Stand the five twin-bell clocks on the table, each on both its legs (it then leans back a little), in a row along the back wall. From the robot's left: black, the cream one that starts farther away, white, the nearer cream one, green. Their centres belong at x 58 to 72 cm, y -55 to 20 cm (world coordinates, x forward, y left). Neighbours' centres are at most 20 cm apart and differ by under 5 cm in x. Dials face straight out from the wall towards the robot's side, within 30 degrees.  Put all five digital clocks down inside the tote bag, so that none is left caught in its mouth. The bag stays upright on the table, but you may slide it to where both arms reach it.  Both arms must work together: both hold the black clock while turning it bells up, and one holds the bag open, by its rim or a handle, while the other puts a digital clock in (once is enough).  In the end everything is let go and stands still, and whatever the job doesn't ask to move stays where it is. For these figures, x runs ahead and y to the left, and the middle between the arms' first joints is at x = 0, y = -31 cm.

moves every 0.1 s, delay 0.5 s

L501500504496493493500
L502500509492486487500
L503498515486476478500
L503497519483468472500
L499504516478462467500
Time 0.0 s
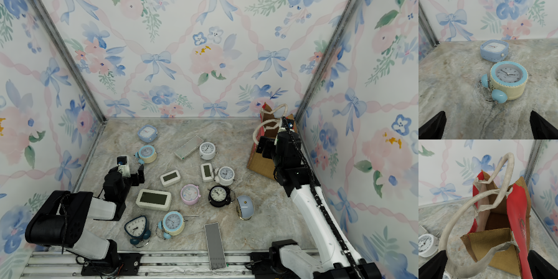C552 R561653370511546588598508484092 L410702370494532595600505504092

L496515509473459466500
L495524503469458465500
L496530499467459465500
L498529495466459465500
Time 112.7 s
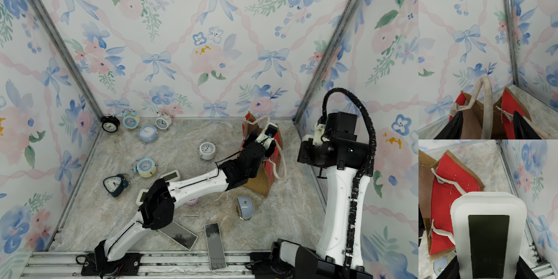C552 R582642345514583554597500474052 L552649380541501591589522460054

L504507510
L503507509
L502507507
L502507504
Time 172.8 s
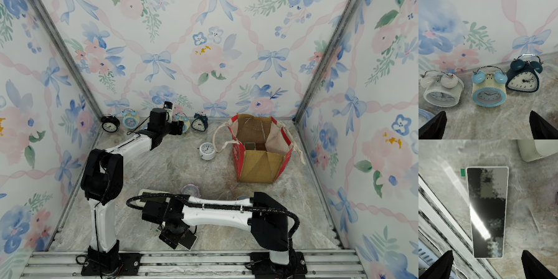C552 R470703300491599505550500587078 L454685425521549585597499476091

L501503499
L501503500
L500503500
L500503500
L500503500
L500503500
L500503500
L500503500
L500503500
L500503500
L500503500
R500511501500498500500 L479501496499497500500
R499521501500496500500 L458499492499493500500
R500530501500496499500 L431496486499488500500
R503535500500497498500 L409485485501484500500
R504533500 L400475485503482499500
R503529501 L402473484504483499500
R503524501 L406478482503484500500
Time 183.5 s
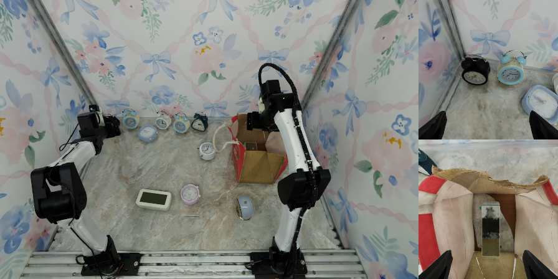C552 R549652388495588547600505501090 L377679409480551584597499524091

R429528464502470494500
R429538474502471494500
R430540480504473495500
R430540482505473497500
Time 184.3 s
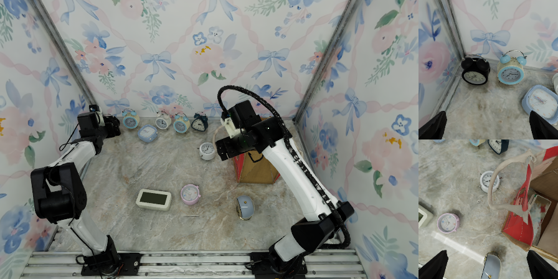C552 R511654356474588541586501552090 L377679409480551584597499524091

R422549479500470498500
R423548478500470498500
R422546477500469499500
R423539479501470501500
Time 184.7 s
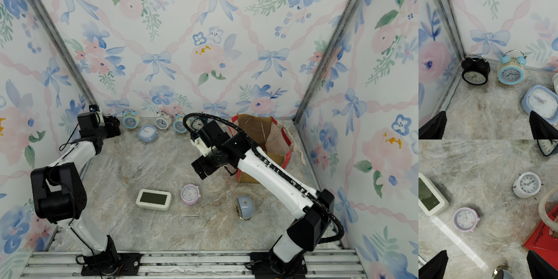C552 R489669349468589532568498574090 L377679409480551584597499524091

R426535478500470501500
R440526481500475502500
R453520483500479501500
R475509487500486501500
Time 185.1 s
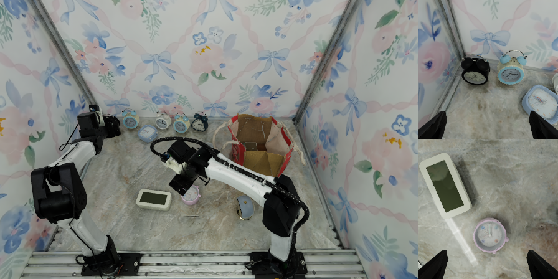C552 R466689341467593517543499590090 L377679409480551584597499524091

R488501491501491501500
R497498492500494500500
R498497493500495500500
R498497493500496500500
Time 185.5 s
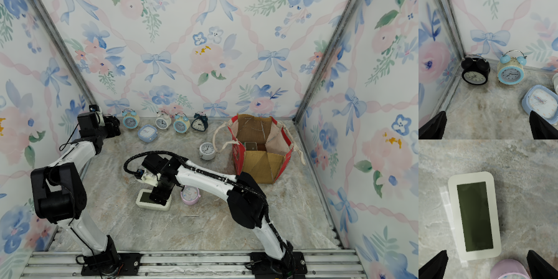C552 R446701336465593507520500598090 L377679409480551584597499524091

R499498493500496500500
R499499493
R499499494
R500499496
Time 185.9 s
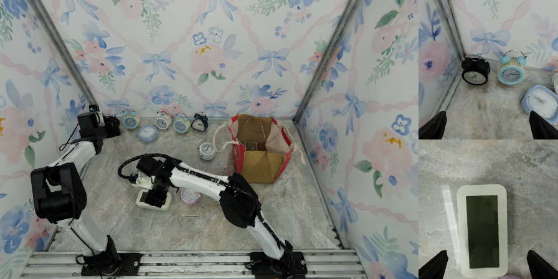C552 R443702336464593506516500599090 L377679409480551584597499524091

R501499498
hold
hold
hold
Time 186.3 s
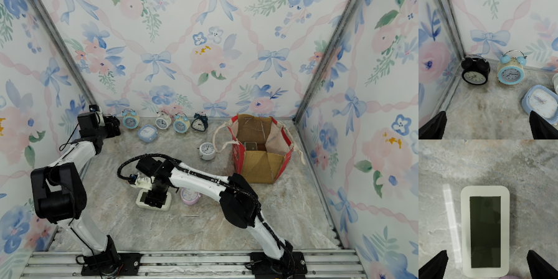C552 R443702334463593505513500599090 L377679409480551584597499524091

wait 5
R500498501
R499497501
R499497501
R499497501
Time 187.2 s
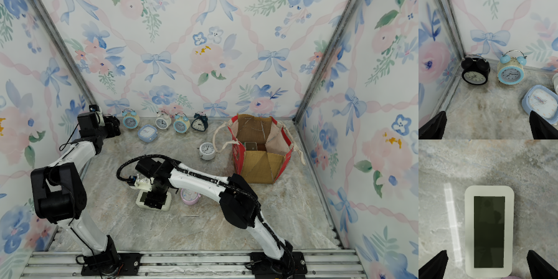C552 R443702334464593504512500599090 L377679409480551584597499524091

R499497501
R499497501
R499497501
R498507502
R496516502
R496524503
R497528503
R497530502
R497532502
R498532502
R498531502
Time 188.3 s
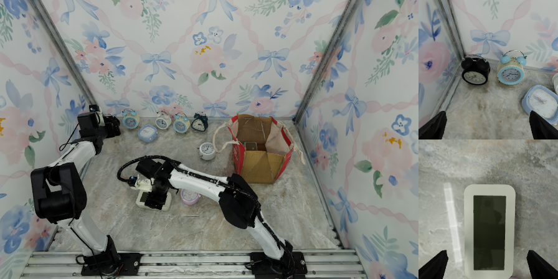C552 R443704334464593504512500599090 L377679409480551584597499524091

R498526502
R497520502
R497516502
R498516502
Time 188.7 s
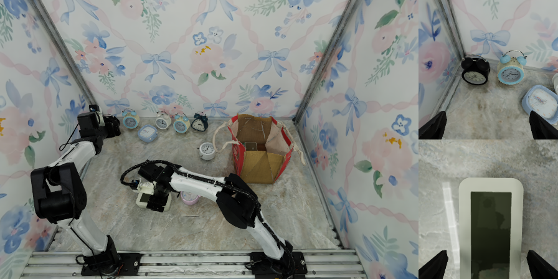C552 R443710333464593504512500599090 L377679409480551584597499524091

R500516501
R500516501
R501517500
R502516500
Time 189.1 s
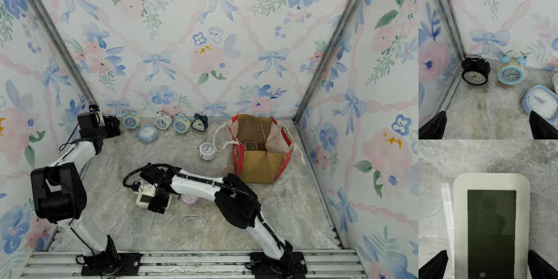C552 R443713334462592505512499599090 L377679409480551584597499524091

R502511500
R501504500
hold
R500498500
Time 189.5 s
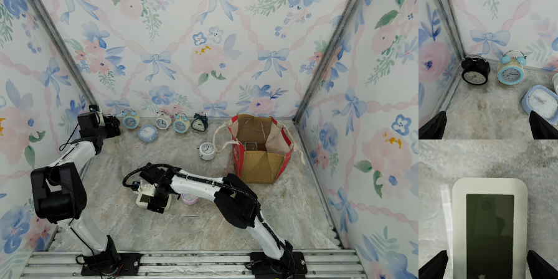C552 R442714334462592505512499599090 L377679409480551584597499524091

R500498500
R500498500
R500498500
R500498500
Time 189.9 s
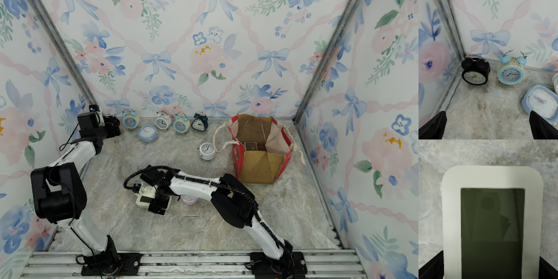C552 R443717334464593504512500599090 L377679409480551584597499524091

R500498500
R500498500
R500498500
R500498500
R500498500
R500498500
R500498500
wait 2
R500498500500500500467
R500498500500500500467
R500498500500500500482
R500498500500500500489
R500498500500500500489
R500498500500500500489
hold
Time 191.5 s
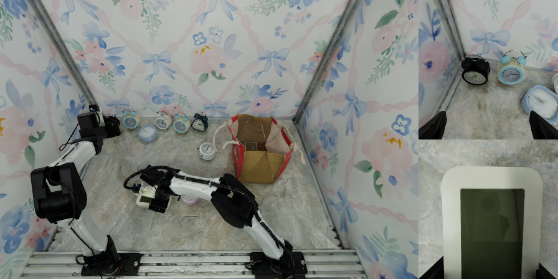C552 R443717334464593504512500599069 L377679409480551584597499524091

hold
R500483500
R500467500
R500453501
R498443502501501503490
R513437506503506504490
R528433508503510505490
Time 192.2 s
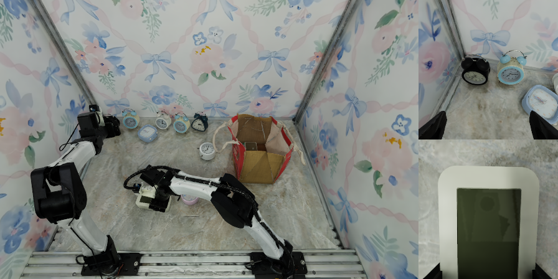C552 R443717334464593504512500599069 L377679409480551584597499524091

R546427513505517507490
R559427521506522508490
R566431526507526507490
R565435527507527507490
